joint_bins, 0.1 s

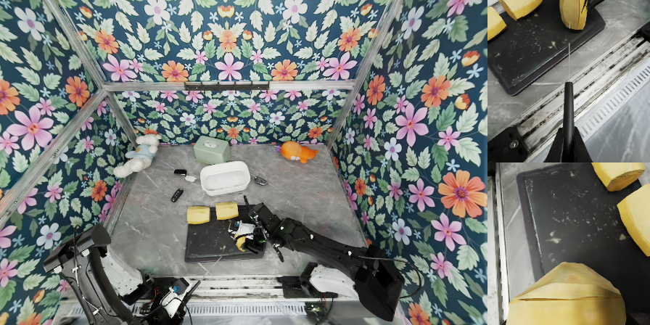R joints 48 66 36 -26 -18 -25, 150 -60 90, 10 59 -80, 98 -20 -2, 64. L joints -142 72 49 -79 -44 -107, -42 121 135, 55 -45 -70, -63 -77 1, 9. Camera -112 -63 889, 63 0 -78, -1 -100 -1

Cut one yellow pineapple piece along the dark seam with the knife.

134 131 124 136 132 133 167 144 137 134 132 126 129 1
